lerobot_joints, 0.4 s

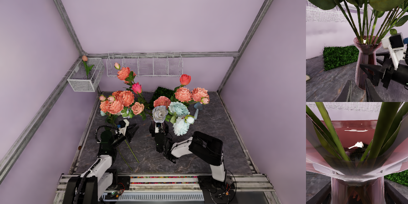R joints 64 116 49 60 59 2, 332 30 132, 100 6 -5, 6 -100 6, 78. L joints -1 57 10 47 49 -2, 271 171 187, 64 -76 -2, -76 -64 5, 23. Camera -121 60 878, 65 0 -76, 0 -100 -1
{"right_j1.pos": 63.6, "right_j2.pos": 115.6, "right_j3.pos": 49.4, "right_j4.pos": 60.3, "right_j5.pos": 59.4, "right_j6.pos": 1.6, "right_grip.pos": 84, "left_j1.pos": -1.2, "left_j2.pos": 57.4, "left_j3.pos": 9.5, "left_j4.pos": 47.1, "left_j5.pos": 48.9, "left_j6.pos": -2.2, "left_grip.pos": 24}

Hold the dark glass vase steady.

{"right_j1.pos": 64.4, "right_j2.pos": 121.9, "right_j3.pos": 61.3, "right_j4.pos": 56.2, "right_j5.pos": 78.1, "right_j6.pos": 3.0, "right_grip.pos": 39, "left_j1.pos": -6.3, "left_j2.pos": 62.2, "left_j3.pos": 10.0, "left_j4.pos": 68.3, "left_j5.pos": 48.3, "left_j6.pos": -6.1, "left_grip.pos": 25}
